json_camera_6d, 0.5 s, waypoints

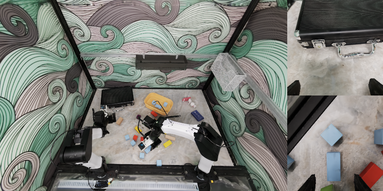R 35 338 784, -30 80 52, -65 -57 51, 52. L -282 155 937, -3 -29 96, 100 -8 0, 93. Camera 886, 0 -66 -76
{"right": {"position": [0.035, 0.338, 0.784], "rotation": [-0.703, 0.184, -0.687, -0.646, -0.568, 0.510], "gripper": 0.052}, "left": {"position": [-0.282, 0.155, 0.937], "rotation": [-0.078, -0.954, -0.291, 0.997, -0.082, 0.001], "gripper": 0.093}}

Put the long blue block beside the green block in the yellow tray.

{"right": {"position": [0.037, 0.361, 0.808], "rotation": [-0.704, 0.184, -0.686, -0.645, -0.571, 0.508], "gripper": 0.053}, "left": {"position": [-0.282, 0.154, 0.937], "rotation": [-0.078, -0.953, -0.291, 0.997, -0.082, 0.001], "gripper": 0.093}}
